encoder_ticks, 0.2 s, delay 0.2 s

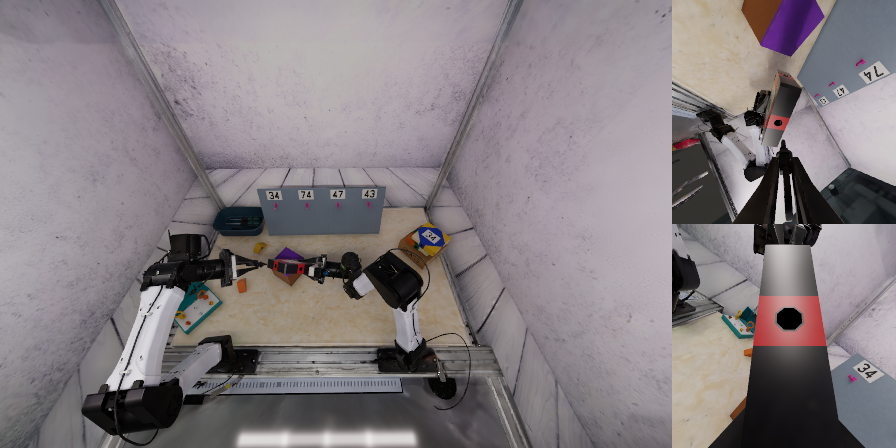R joints 37 114 41 79 -48 -31, 277 61 180, 9 99 8, 79 -12 60, 30. L joints 6 55 61 -63 54 -98, 216 193 289, 41 -77 -49, 87 18 45, 11. Camera -142 -67 893, 66 0 -75, 0 -100 0
2474,3343,2514,2952,1507,1694,30,2120,2676,2742,1332,2664,935,11

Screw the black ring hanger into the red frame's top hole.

2474,3343,2514,2952,1507,1694,0,2078,2676,2715,1392,2640,879,0
